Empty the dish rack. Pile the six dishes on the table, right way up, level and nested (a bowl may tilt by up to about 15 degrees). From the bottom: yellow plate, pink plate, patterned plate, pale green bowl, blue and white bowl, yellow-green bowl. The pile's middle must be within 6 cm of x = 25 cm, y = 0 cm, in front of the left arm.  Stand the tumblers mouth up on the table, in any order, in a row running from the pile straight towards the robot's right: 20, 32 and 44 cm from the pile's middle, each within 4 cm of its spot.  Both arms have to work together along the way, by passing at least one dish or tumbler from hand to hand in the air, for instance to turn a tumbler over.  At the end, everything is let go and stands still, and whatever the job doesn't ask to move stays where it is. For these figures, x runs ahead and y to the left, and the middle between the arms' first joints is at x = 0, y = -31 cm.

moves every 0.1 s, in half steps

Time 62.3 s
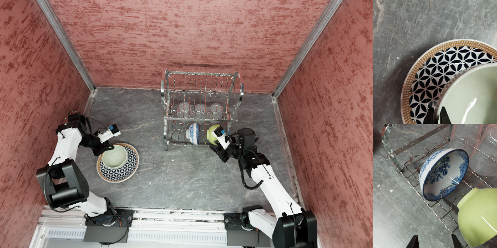C559 R531711350437562546563506577031 L416719350540590517555491417006

R458512498495488516500 L507498487492500493495
R468508495497490515500 L504498492
R475500494498490514500 L501500494
R478500494498492514500
R479502493497492512500
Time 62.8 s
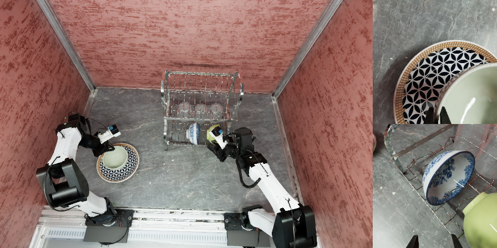C559 R529712351435561545562508578031 L417719349542589515555488417006

R479502493497492512500
R481502492496492511500
R485500494498492507500
R491498495499494506500
R495500497
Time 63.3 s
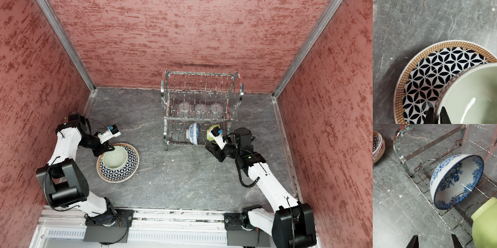C559 R526711350430558542559512580031 L417719349542589515555488417006

hold
hold
hold
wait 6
R487504515502506503500 L493514508502500503495
R471508531508508507500 L488524514503500508495
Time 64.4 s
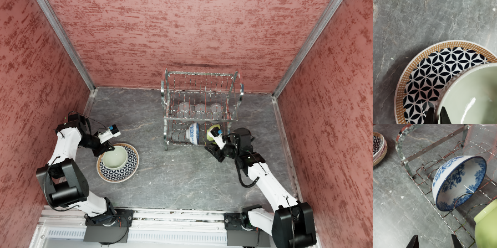C559 R525712350430557542558512581031 L417719349542589515555488417006

R460518536506508508500 L488532514502500506495
R460522536505510506500 L491536507499498506495
R466516537505510503500 L494536499
R470512536507508502500 L495534494
R477506536508508501500 L495528497
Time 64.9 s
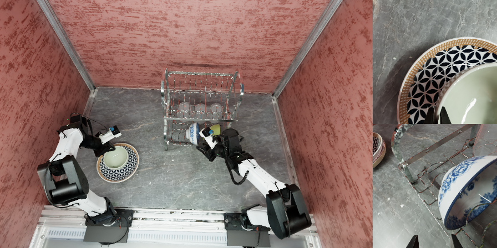C559 R517719353428556540558516580031 L416724351541589517555490417006

R483504534508508501500 L495522497
R483498531508506501500 L495520497
R485496530508506501500 L497520492
R487492528508506501500 L497518492
R488488527508506501500 L495514494
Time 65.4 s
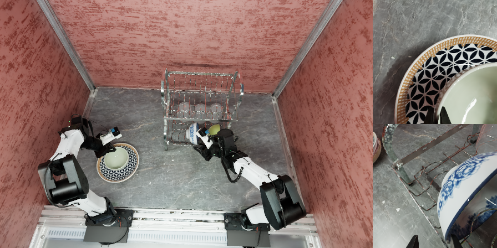C559 R513724355429557541558516580031 L416726351541590517555490417006

R488486527508504501500 L496510495
R488486527508504501500 L496510495
R490484526508504501500 L497510492
R492478522508504501500 L497510492494500502495
R493476521508504501500 L498508494
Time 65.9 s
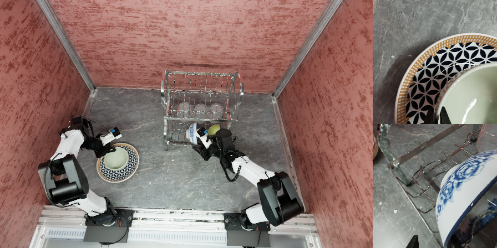C559 R512725356429557541559516579031 L415726351541590517555491417006

R493476521508504501500 L499504496
R495476519508504501500 L499500496
R495474519508502501500
R496478518507502502500
R500486513
